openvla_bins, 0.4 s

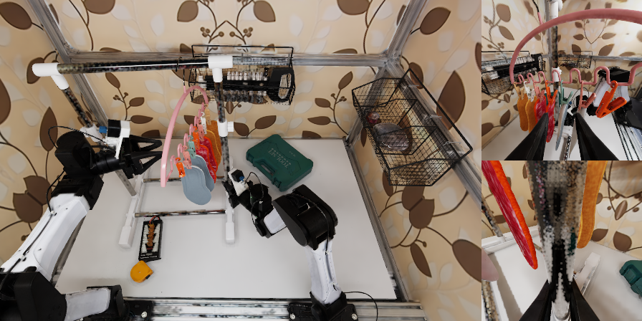R -51 80 944, -67 -50 54, 73 -53 42, 22. L -219 -30 666, 94 -26 21, 33 72 -61, 40. Camera 887, 0 -64 -77

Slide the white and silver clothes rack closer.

128 128 128 128 128 128 0 128 128 128 128 128 128 109
